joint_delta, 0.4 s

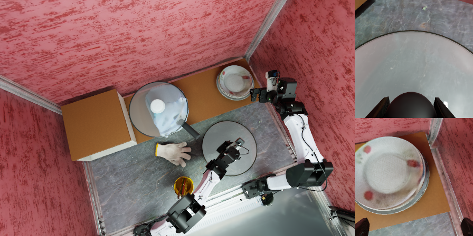R joints -19 100 88 -36 -5 -4, 458 -445 215, 65 -14 -75, -22 -98 0, 99. L joints -64 130 88 3 0 -1, 253 -239 58, 33 -70 -63, -90 -43 0, 51. Camera 250 77 1064, 25 -8 -97, -34 -94 -1

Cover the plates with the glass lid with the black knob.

R500500500500500500499 L501500502511501502531
